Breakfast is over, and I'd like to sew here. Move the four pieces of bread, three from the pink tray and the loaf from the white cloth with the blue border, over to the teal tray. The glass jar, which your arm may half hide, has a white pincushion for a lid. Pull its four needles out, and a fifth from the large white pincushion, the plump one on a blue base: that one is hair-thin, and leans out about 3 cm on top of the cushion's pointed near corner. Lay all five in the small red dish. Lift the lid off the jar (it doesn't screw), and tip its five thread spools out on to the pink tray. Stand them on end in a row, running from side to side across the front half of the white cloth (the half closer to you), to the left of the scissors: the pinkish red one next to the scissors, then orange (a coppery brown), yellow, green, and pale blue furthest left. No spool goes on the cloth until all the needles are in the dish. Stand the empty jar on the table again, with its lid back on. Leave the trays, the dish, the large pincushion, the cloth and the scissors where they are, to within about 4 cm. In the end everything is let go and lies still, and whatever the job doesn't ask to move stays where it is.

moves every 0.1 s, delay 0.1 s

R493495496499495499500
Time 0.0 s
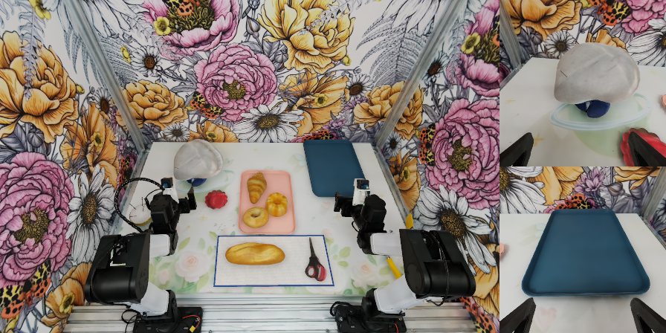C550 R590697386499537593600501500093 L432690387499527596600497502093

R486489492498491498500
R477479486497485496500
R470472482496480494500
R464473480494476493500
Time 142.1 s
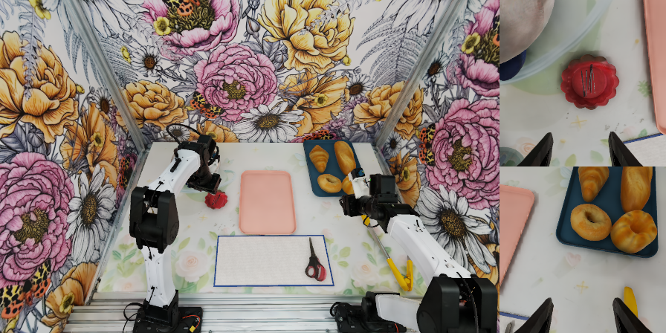C550 R583687371487576563598501519059 L454691382502599513595502470064

L466479476508484499529
L467482477508485499510
L467480477509485499500
L466477478510485500500
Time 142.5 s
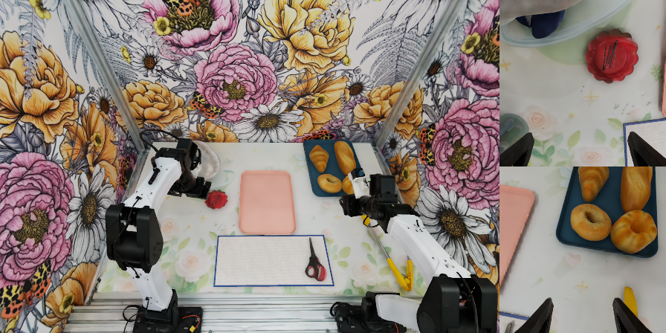C550 R583687371487576563598501519059 L444686372501599516599501485092

L464479479510485500500
L462482481509485500500
L461485481508485500500
L459488483507486500500
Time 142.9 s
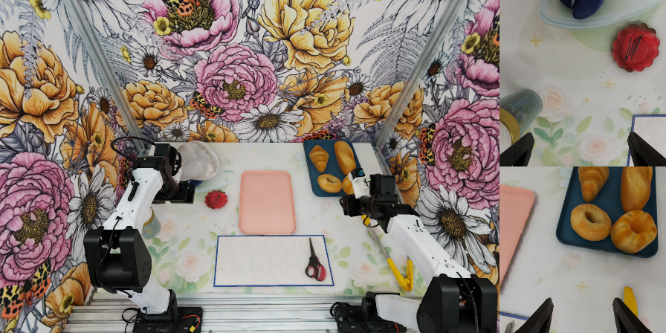C550 R583687371487576563598501519059 L432681365499598521600501501092

L459491485506486501500
L458493487505487501500
L460496490504488501500
L465497493504491501500
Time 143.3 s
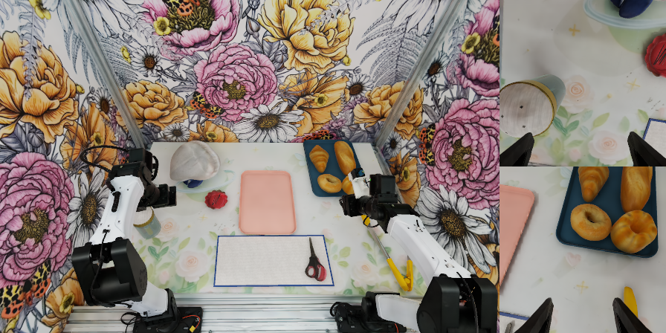C550 R583687371487576563598501519059 L418680360495597522598501519092

L471498495504493501500
L477498497504495501500
L483498499504497501500
L486498500504498501500
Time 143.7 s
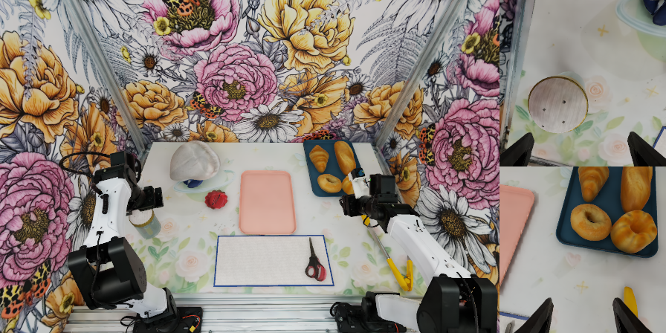C550 R583687371487576563598501519059 L409680358492597522596502527092

L489499501504498501500
L489499502504498501500
L490499502504499501500
L490500502503499500500
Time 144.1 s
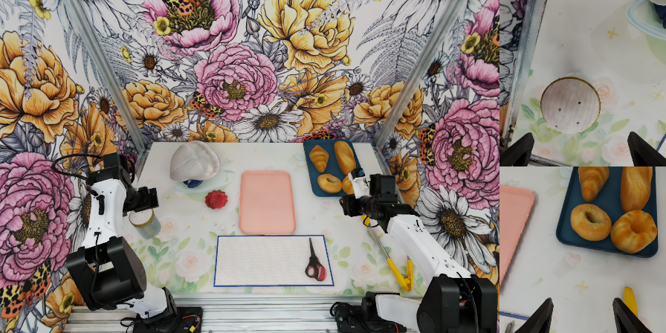C550 R583687371487576563598501519059 L406680358491597523595502530092

L490500502503499500500
L491500502503499500500
L494500503503500501500
L497499504503500501500
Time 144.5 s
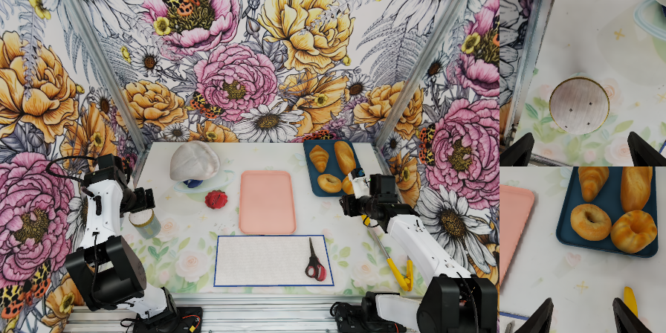C550 R583687371487576563598501519059 L404680357491597522595501532092

L498499505503501501500
L498499505503500501500
L498499505503500501500
L499499504
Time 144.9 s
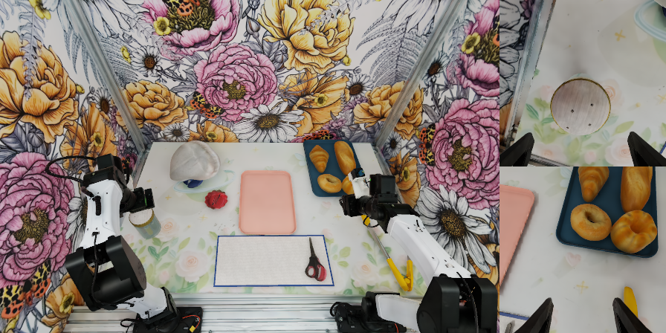C550 R583687371487576563598501519059 L403680358491597523595502532092

L499500502
hold
hold
hold
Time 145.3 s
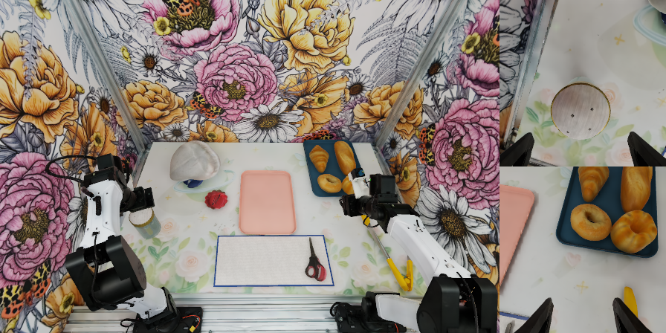C550 R583687371487576563598501519059 L403681358490596525595501532092

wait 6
L499506501498500499500
L498514503497500499500
L497520503497500499500
L498526503496501499500
L498521503497500499500
L498518504
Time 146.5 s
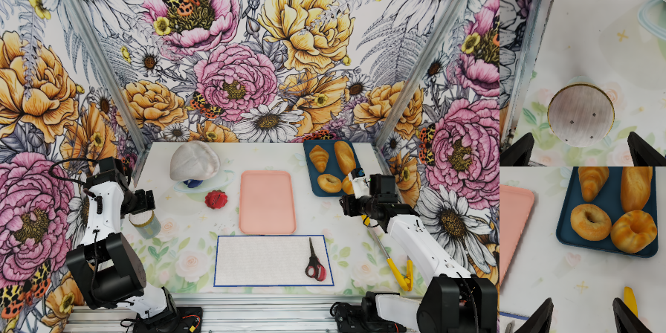C550 R583687371487576563598501519059 L403686358491597522595501532092

L498516505
L498517504
L498513503
L498512504
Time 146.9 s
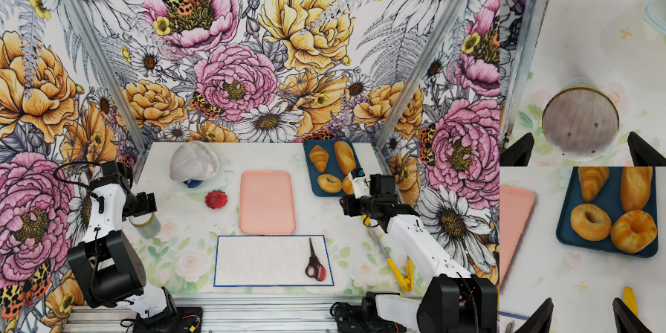C550 R583687371487576563598501519059 L403689358491597523595501532092

L498513503
L499515502
L499516502
L498514503
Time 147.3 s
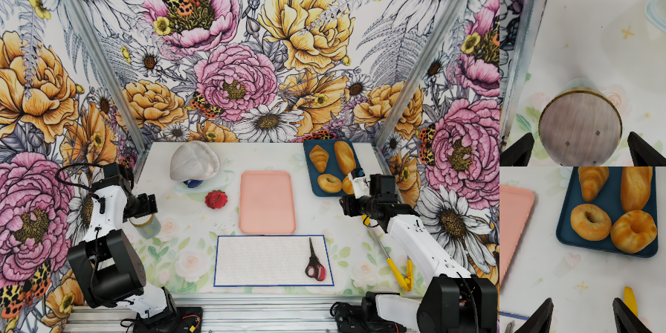C550 R583687371487576563598501519059 L403691358491597523595501532092

L498511503
L498508503
L499507502
L499507501
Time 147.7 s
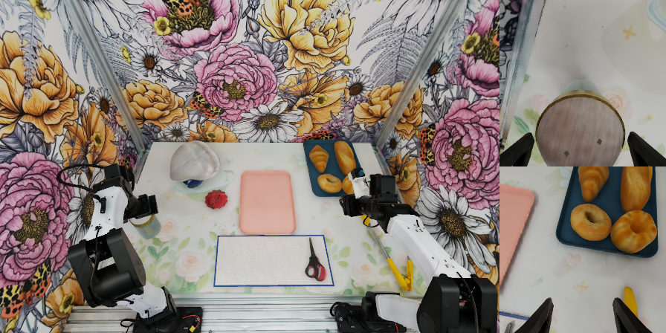C550 R583687371487576563598501519059 L403692359491597523595501532092

L499507501498500499494
L500506500498500499494
L500503500499500499488
L500501500500500500488
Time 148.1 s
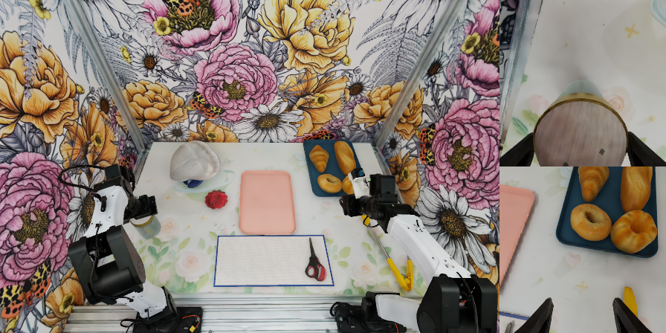C550 R583687371487576563598501519059 L402694359492597522595501532083

L500500500500500500488
L500500500500500500488
L500500500500500500494
L500500500500500500494
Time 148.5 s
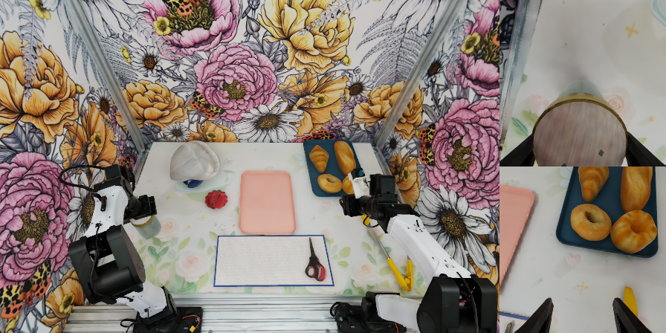C550 R583687371487576563598501519059 L402694359492597522595501532082

L500500500500500500494
L500500500500500500504
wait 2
L500493501
L500486501
L500479501
L499472503
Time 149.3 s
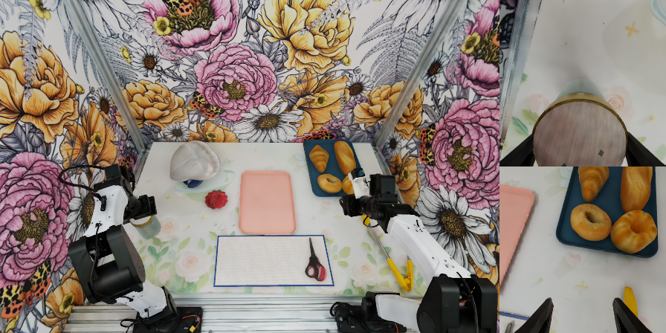C550 R583687371487576563598501519059 L403692358492598520595501532082

L502463504
L506458503501501500500
L521467505
L535481505
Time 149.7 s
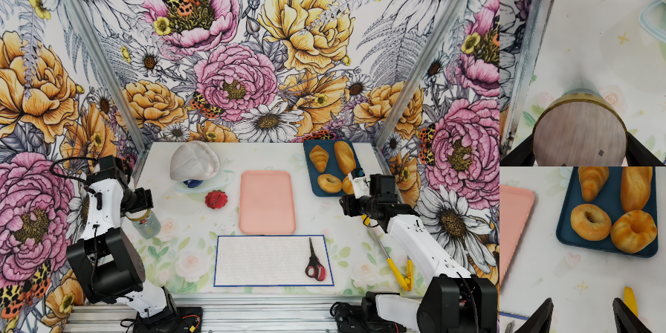C550 R583687371487576563598501519059 L402682361491597523595501531082

L544493505
L544495504
L540496505500496501500
L539497505501495502500
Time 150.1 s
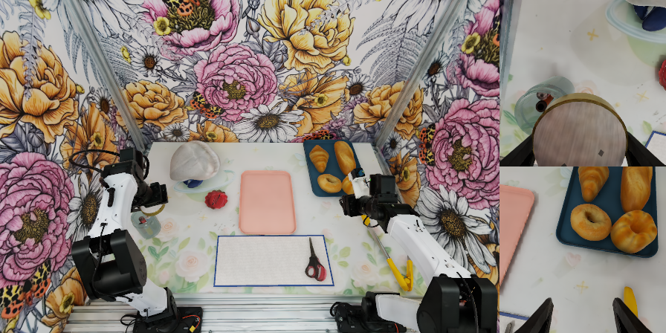C550 R583687371487576563598501519059 L418682364495598521596499527082

L539498505501494502500
L539500506501494502500
L538501507502494502500
L533511508501494502500
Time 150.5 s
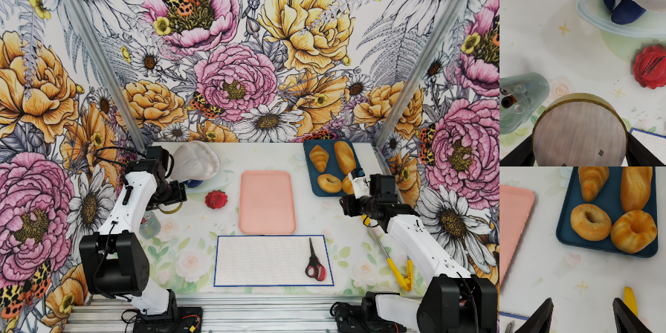C550 R583687371487576563598501519059 L433683365495598521597499526082

L528522510501494502500
L523528509501494502500
L513533509502495503500
L506535509504495503500
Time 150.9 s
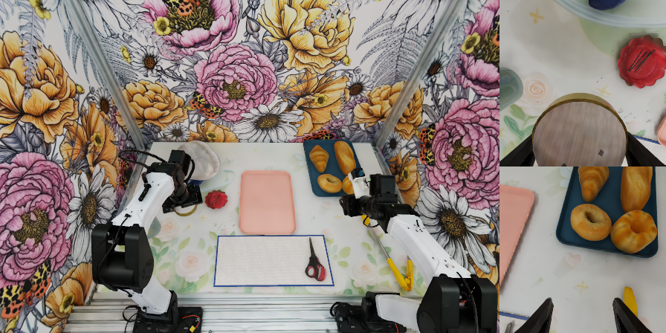C550 R583687371487576563598501519059 L443692366495598518596500528082

L500537510505496503500
L499536511505497503500
L500531512506498502500
L500524512506498502500
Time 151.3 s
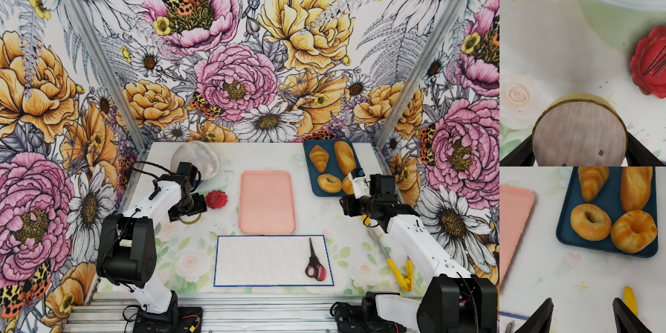C550 R583687371487576563598501519059 L443706366494598517595501530082

L500513512506499502500
L500509511505499502500
L500508508504499502500
L499510504503499502500
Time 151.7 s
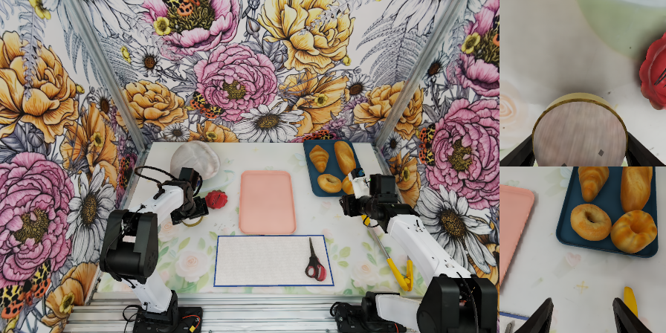C550 R583687371487576563598501519059 L443711368494598520595499530082

L499508502502499502500
L499506502502499502500
L499505503502499502500
L499507502502499503500
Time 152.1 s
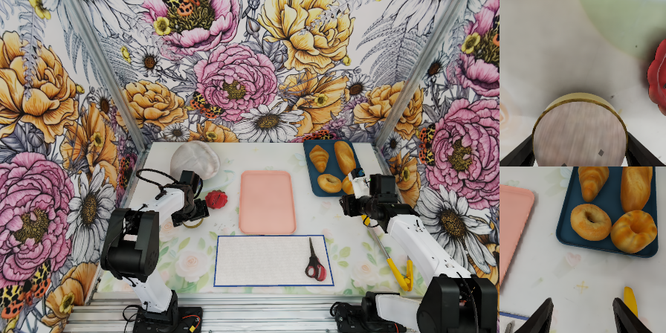C550 R583687371487576563598501519059 L443714367494598520595499530082

L499508501502499503500
L499508501502499503500
L499504503502499502500
L499501504502499502500
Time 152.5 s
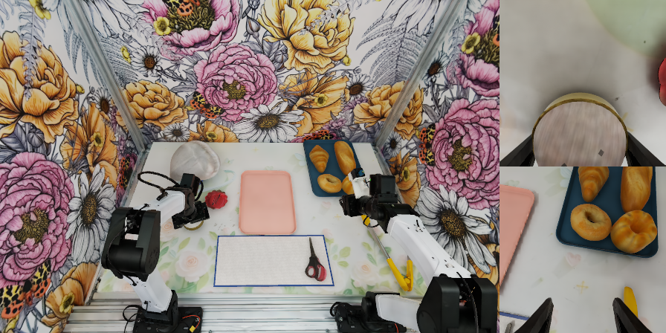C550 R583687371487576563598501519059 L443717366494598520595499530082

L499499504502499502500
L499498503
L499499502
L499499501
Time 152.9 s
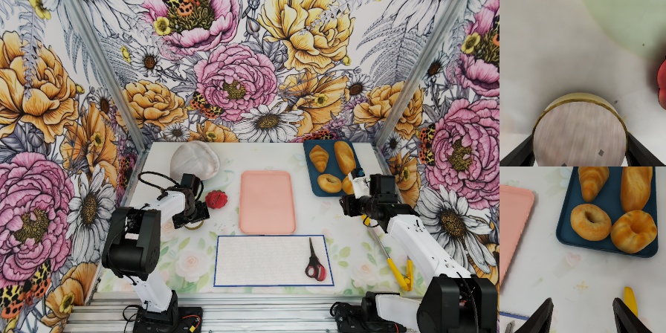C550 R583687371487576563598501519059 L443717367494598521595499530082

L499499501
hold
L499499501500499501514
L500499501500499501511
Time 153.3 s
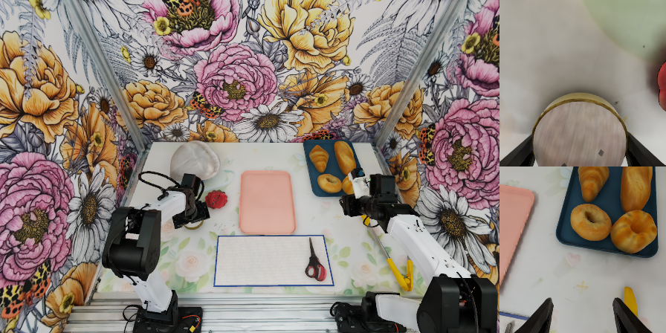C550 R583687371487576563598501519059 L443717367493597522595500531084

L500499500500500501508
hold
hold
hold
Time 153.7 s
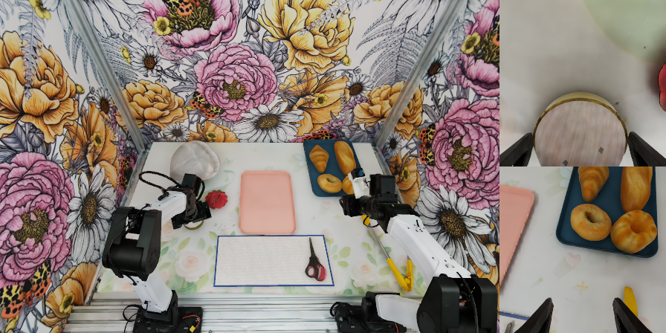C550 R583687371487576563598501519059 L442717367492597522595501531092

L500489501
L500479501
L500469501
L499461499501500500500
L494455495506496503500
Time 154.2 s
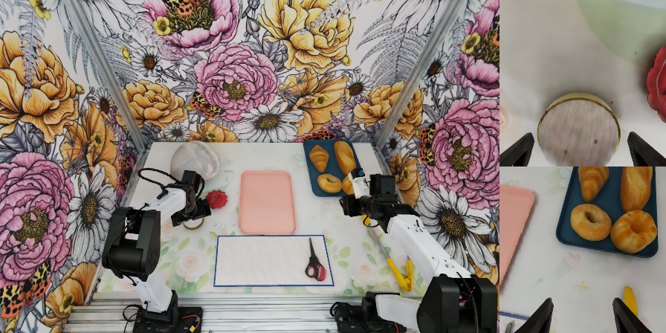C550 R583687371487576563598501519059 L443711369492597522595501531092

L490452491509492507500
L485453488513489510500
L483454488514487512500
L478461487515485513500
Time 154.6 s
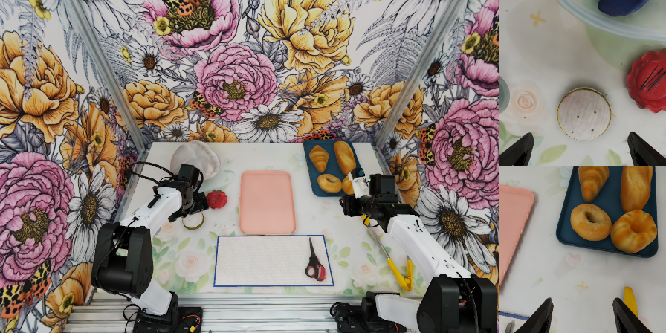C550 R583687371487576563598501519059 L440696368483592534592503538092

L476468484514484514500
L472478482514484515500
L471484483515484515500
L469490484517484515500
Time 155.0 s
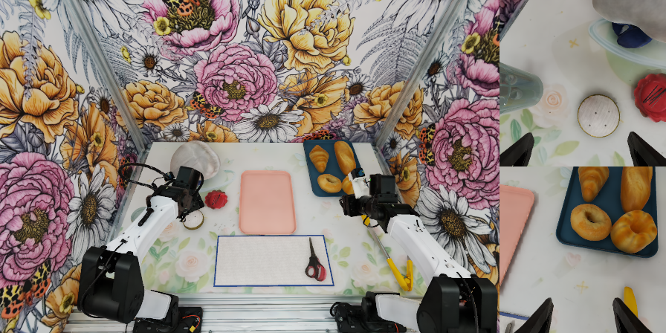C550 R583687371487576563598501519059 L434689364466584542585509551092

L468492487519484514500
L468493489520484514500
L469491491521484514500
L470490492521484514500
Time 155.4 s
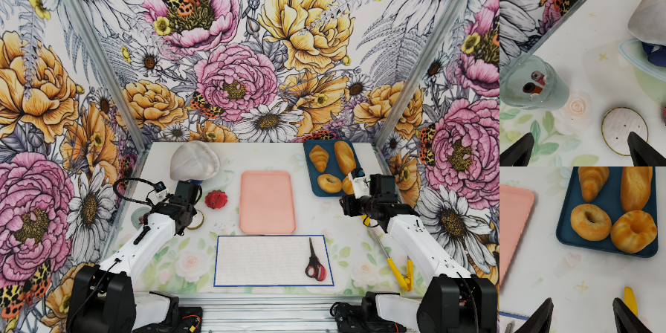C550 R583687371487576563598501519059 L425690359449572548576512564092

L472490492521485513500
L477489494518488511500
L480489495516489509500
L483489497514491508500
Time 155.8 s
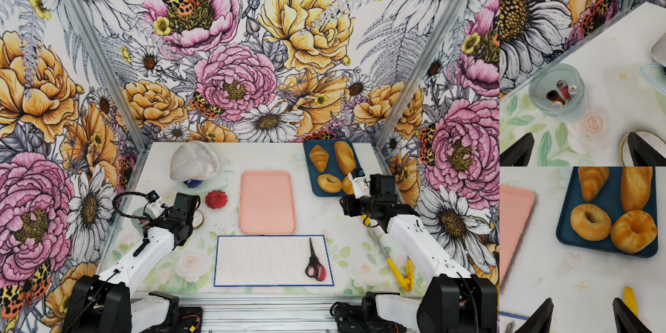C550 R583687371487576563598501519059 L418690357436558551567510574092

L484491496513491507500
L485492494511492507500
L488492495509494506500
L488493495509494505500
